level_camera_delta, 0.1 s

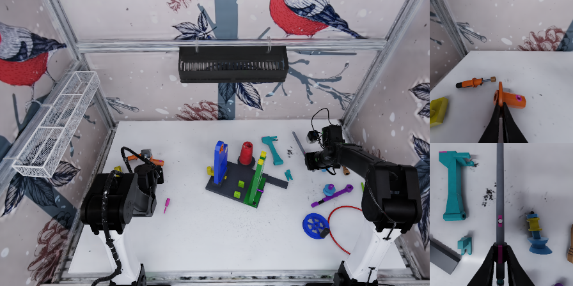R 380 813 585, -8 88 46, 99 1 15, 20. L -259 812 578, -14 34 93, 99 6 13, 6. Camera 876, 0 76 65, 100 0 0

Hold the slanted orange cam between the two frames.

R500500500500500500495 L501476506509500499494
